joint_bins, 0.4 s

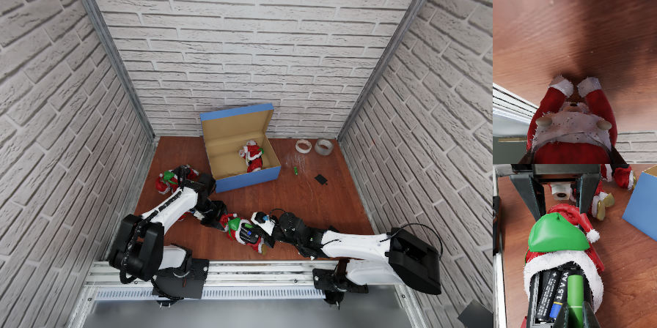R joints 66 76 27 21 -6 -4, 144 40 116, 28 83 -49, 95 -31 2, 13. L joints -15 74 43 -58 35 -91, 163 161 91, -13 -56 -82, 97 -24 1, 48. Camera -135 83 886, 61 1 -79, 7 -100 4

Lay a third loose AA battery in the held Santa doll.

128 141 125 145 128 128 25 128 128 128 128 128 128 117
